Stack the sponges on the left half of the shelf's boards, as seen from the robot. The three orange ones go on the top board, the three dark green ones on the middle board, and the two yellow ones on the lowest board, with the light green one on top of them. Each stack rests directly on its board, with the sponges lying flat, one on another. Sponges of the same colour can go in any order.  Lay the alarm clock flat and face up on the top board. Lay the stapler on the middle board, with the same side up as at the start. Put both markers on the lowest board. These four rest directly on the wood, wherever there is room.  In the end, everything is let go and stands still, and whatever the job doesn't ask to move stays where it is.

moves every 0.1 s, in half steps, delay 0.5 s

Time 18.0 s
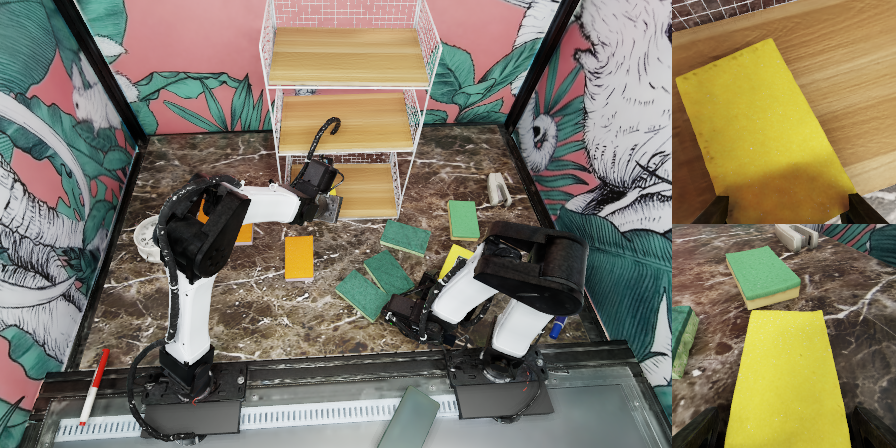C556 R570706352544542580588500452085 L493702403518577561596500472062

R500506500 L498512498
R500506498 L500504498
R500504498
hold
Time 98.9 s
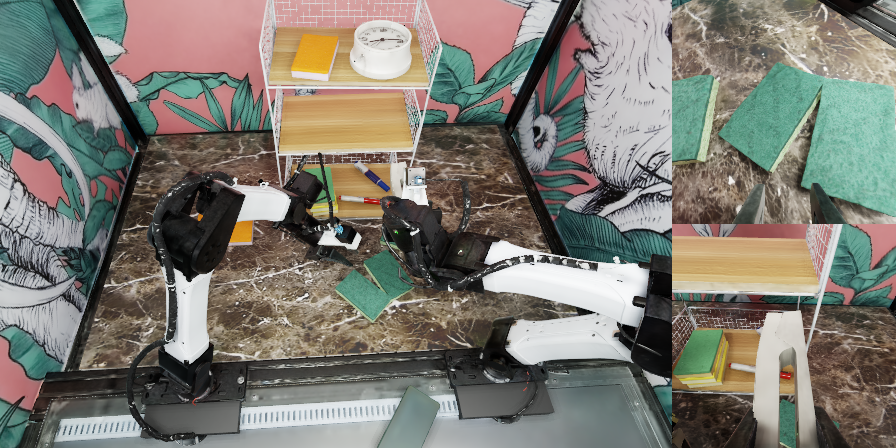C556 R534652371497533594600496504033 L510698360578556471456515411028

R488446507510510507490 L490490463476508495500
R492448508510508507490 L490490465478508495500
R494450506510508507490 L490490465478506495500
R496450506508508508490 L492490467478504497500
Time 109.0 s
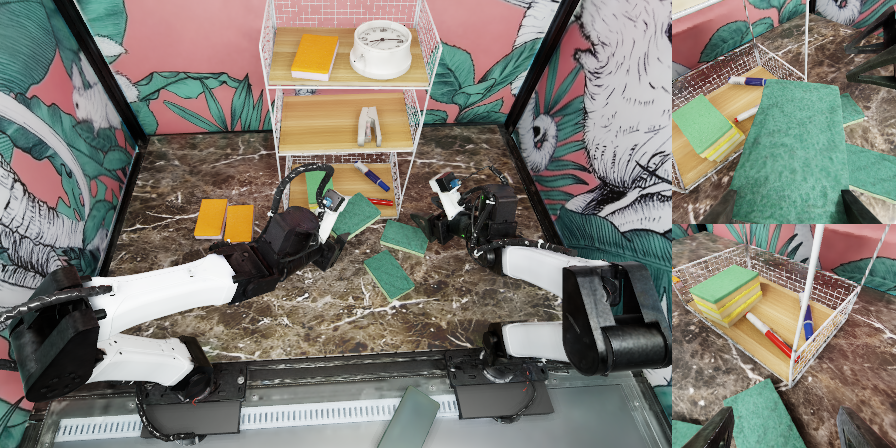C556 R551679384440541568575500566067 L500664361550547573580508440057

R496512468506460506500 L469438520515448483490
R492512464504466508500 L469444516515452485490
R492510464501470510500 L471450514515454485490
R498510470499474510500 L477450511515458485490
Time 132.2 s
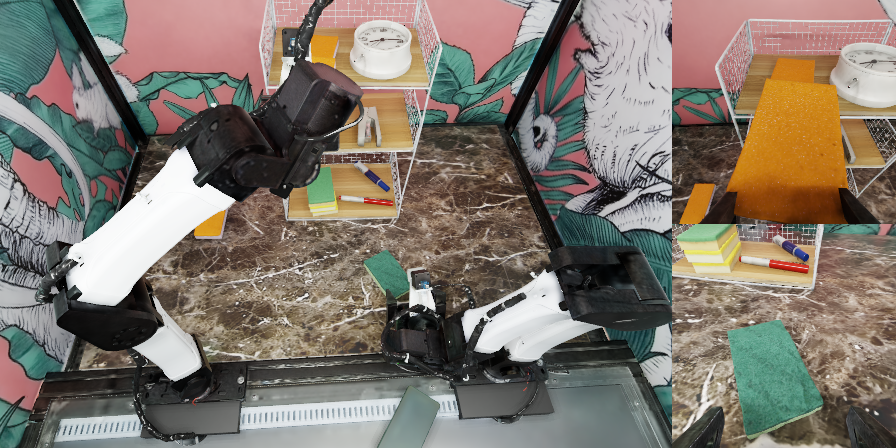C556 R539696342483539590598500518079 L488595370500533594600499500056

R496510504500500500512 L498500528
R496516508500500498506 L499502550498502498490
R495522512 L502506566496504498490
R495524516 L511510583496508498490
R491524516 L521514593496512500490
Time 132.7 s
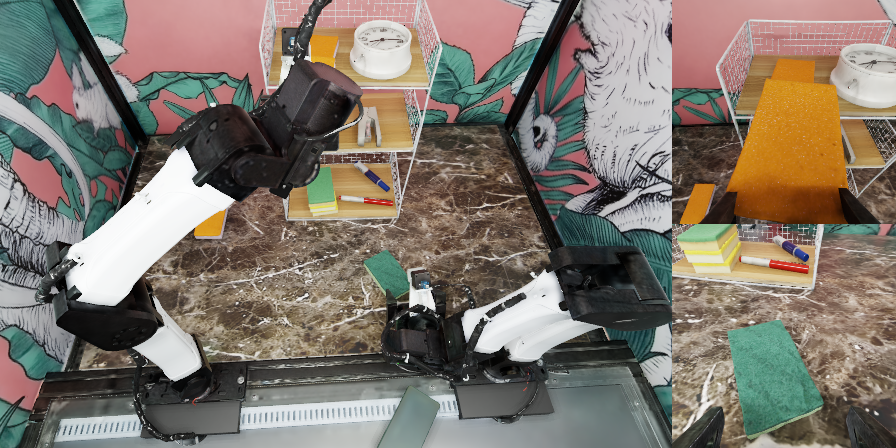C556 R539696342483539590598500518082 L488595370500533594600499500056

R487520511498498506500 L526512578496512498490
R481520511496498508500 L528508578496512498490
R481520511495498510500 L528506576498512496490
R483522511496498508500 L524506577498512496490
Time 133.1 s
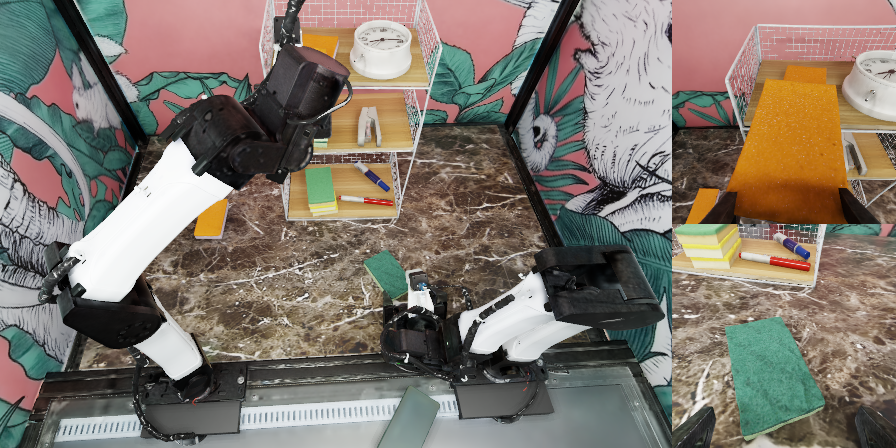C556 R539699343484539591598497519091 L485594376497534594600500503056

R485518509496496508500 L518510565498510496490
R483514509496496508500 L521512553498510496490
R484512507496498508500 L522512545500510496490
R484512507496498508500 L518510543502508496490
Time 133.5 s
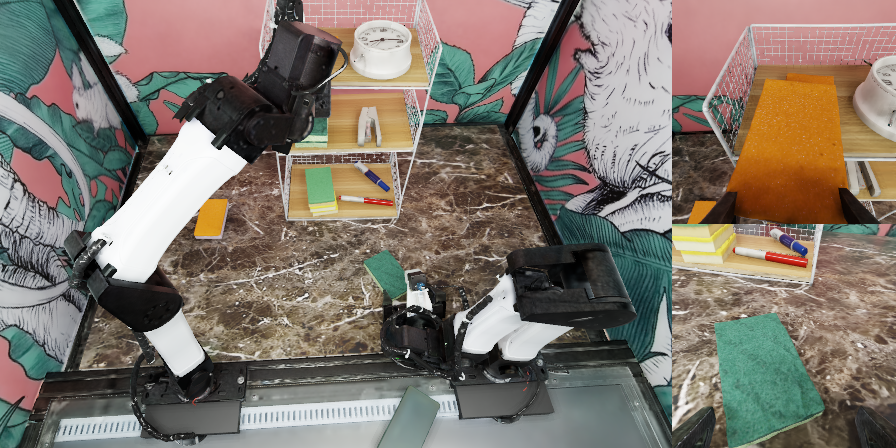C556 R540702345485538591598496517091 L485596390499536593600501501055

R486512505496498506500 L516512541502506496490
R488510505496498506500 L516512537500506496490
R490510503496498506500 L518512535500506496490
R490510503496498506500 L516512535500504496490
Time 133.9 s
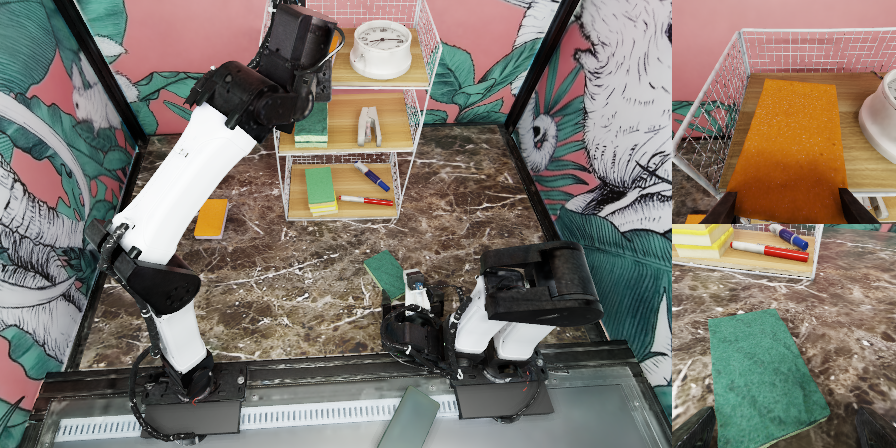C556 R539704346485538591598496518091 L485597397500537593600501500055

R492512504496498504500 L514510535500504496490
R494512504496498504500 L512508531502504494490
R494510504496498504500 L513506525502504494490
R494508502494498504500 L513506521500504496490
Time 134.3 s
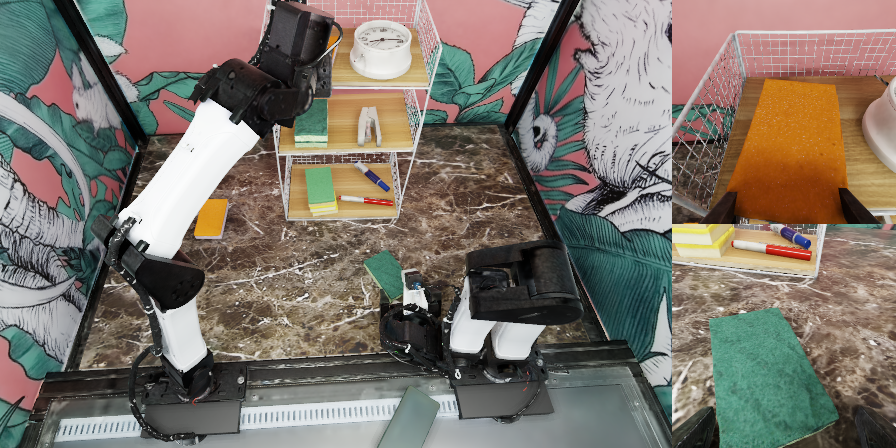C556 R538705347484538591598497518091 L486598401501537593600501499055

R494506502494498504500 L513510517
R494506502494498502500 L511510517
R494506502 L511514515
R494504500 L509512515
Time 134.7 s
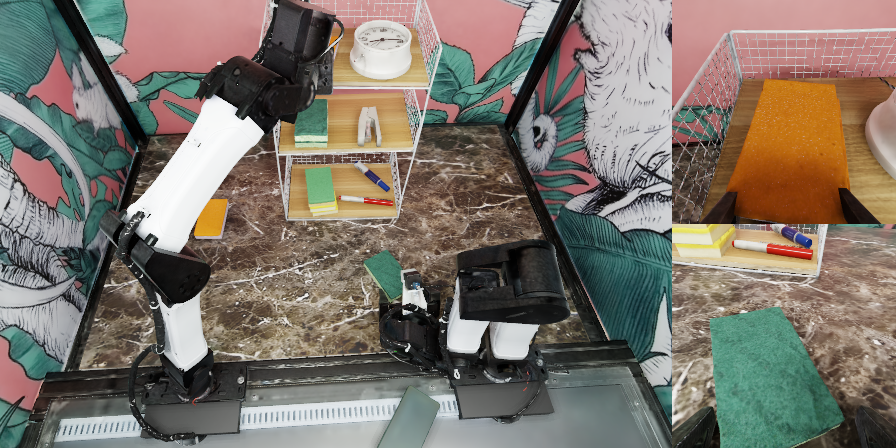C556 R538706347484537591598498518091 L486599404501537593600501499055

R494502500 L509512513
R496500500 L507506510
L504498504
R498498502 L502496502
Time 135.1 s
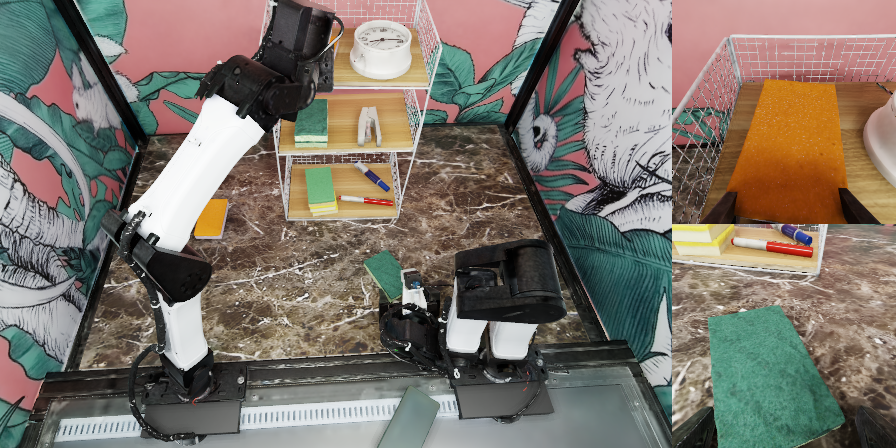C556 R538707347484538591598498518091 L487598404501536593600500499055

L500494500
hold
R496498500
R496498500
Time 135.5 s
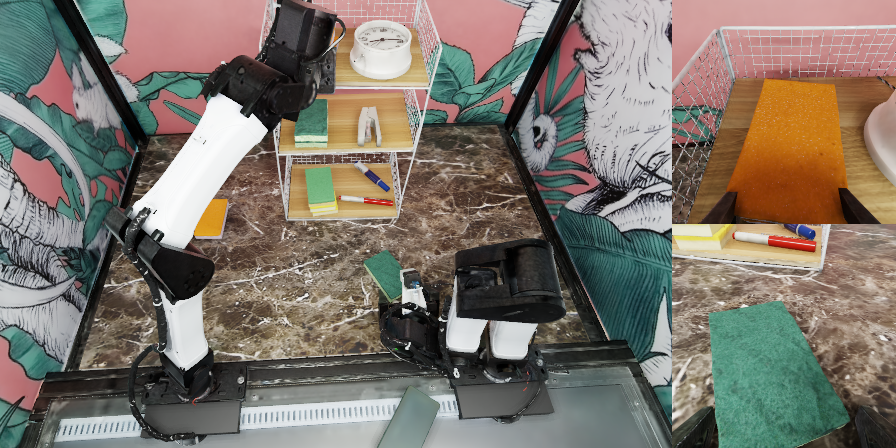C556 R538708347483540590598499519091 L488601406502538593600500497055

hold
hold
hold
hold
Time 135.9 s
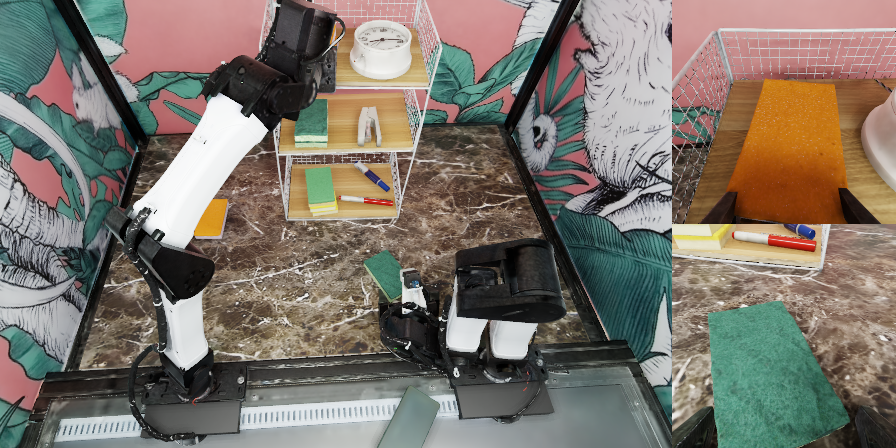C556 R538708347483540590598499519091 L488600406503537593600500497055

hold
hold
R502498500502500500460 L498500500500500500532
R502498500502500500460 L498502500500500500532
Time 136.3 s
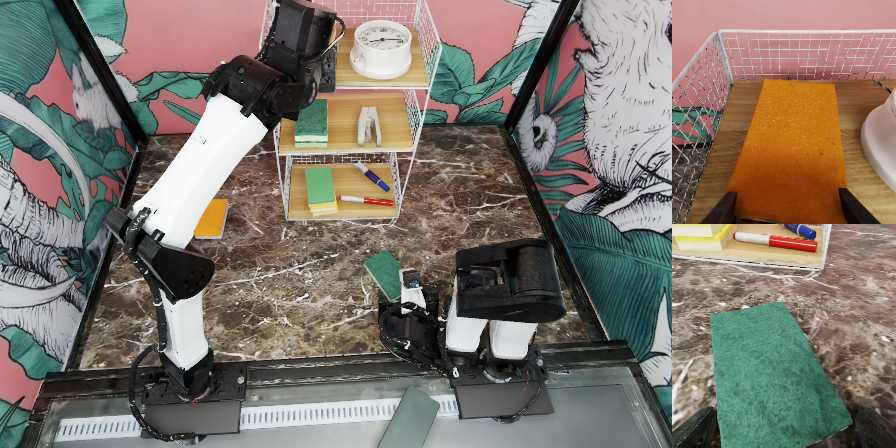C556 R537707347483540590598499519091 L488600406503537593600499497055

R502500500502500500460 L498502500500500500527
R504500500500500500460
R506500500500500498460
R506502500500500498460
R506502500
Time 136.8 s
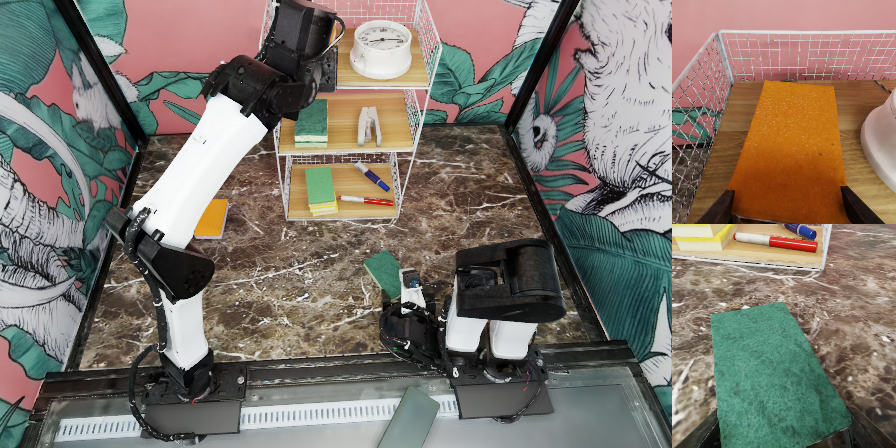C556 R537707348483540590598500519068 L488600406503537593600499497072

R504496500 L499492488
R502492498 L497476476
R500482498 L497472452
R500476498 L492472433
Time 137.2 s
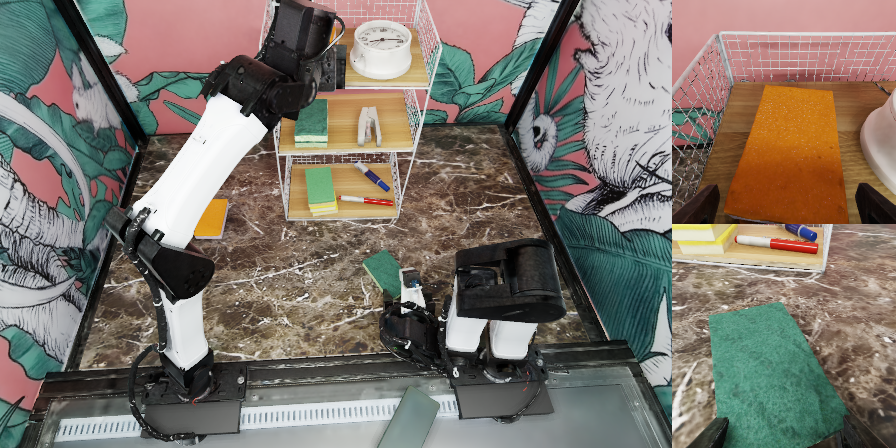C556 R537707348482539590598501519063 L488600406503537593600499497086

R494466502500504496490 L484502425
R490460505502504494490 L470524428
R477448509502506494490 L455542445500494498500
R475444513504508492490 L454544461504492494500
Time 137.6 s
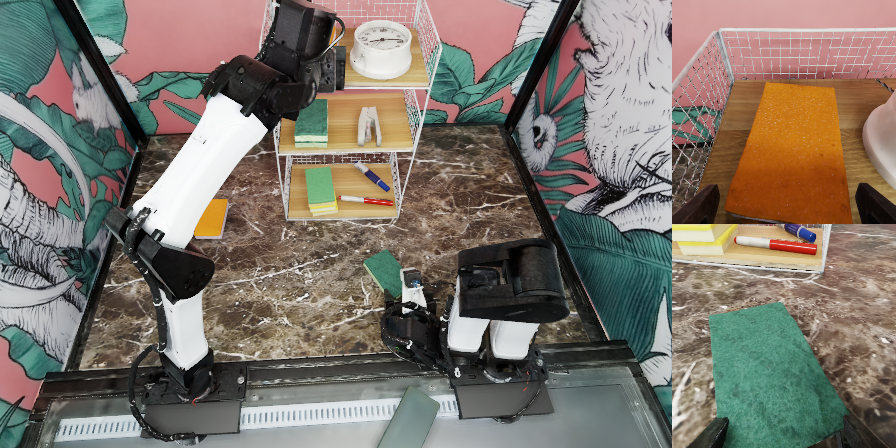C556 R537706348482539590598501519063 L487600406503537593600500497086

R481450513503508490490 L463536476506494492500
R481452515503510490490 L463538484509496490500
R481452515502510492490 L459538490509496490500
R475446519504512494490 L455546489509496490500
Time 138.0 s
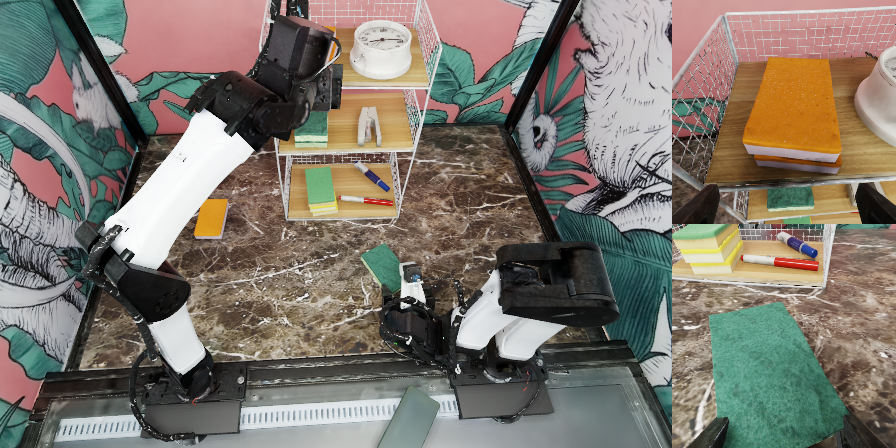C556 R535700348482538591598504518063 L485603395504540592600503495086

R473440521506512496490 L459544490509500490500
R473438523506512498490 L462546492508502492500
R473438523506512498490 L462548494506504492500
R485458517504510498490 L478524497506504492500
